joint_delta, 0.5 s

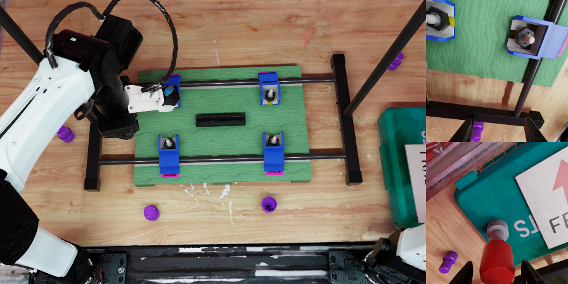R joints -24 103 88 -76 0 95, 299 -448 132, 0 0 -100, -86 51 0, 49. L joints -22 98 82 -76 -1 57, 280 197 127, -2 1 -100, -98 -20 2, 49. Camera -7 3 846, 32 3 -95, -1 -100 -3

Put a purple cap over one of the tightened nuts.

R501507600404499501501 L238256277497499507501
